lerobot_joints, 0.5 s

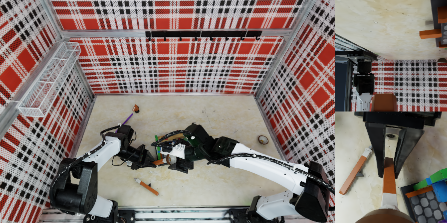R joints 55 82 65 -31 -18 -26, 190 43 201, 13 69 -71, 99 -9 9, 69. L joints -10 85 48 -53 56 -93, 201 124 123, -15 -81 -56, 98 -17 -2, 14. Camera -121 64 886, 64 -1 -77, -1 -100 0
{"right_j1.pos": 54.6, "right_j2.pos": 82.3, "right_j3.pos": 65.2, "right_j4.pos": -31.3, "right_j5.pos": -18.0, "right_j6.pos": -26.2, "right_grip.pos": 76, "left_j1.pos": -10.3, "left_j2.pos": 85.0, "left_j3.pos": 48.2, "left_j4.pos": -52.5, "left_j5.pos": 56.4, "left_j6.pos": -92.8, "left_grip.pos": 15}

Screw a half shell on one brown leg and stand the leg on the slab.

{"right_j1.pos": 54.7, "right_j2.pos": 81.7, "right_j3.pos": 64.8, "right_j4.pos": -31.5, "right_j5.pos": -18.0, "right_j6.pos": -26.2, "right_grip.pos": 77, "left_j1.pos": -10.3, "left_j2.pos": 84.8, "left_j3.pos": 48.2, "left_j4.pos": -52.5, "left_j5.pos": 55.9, "left_j6.pos": -92.8, "left_grip.pos": 0}
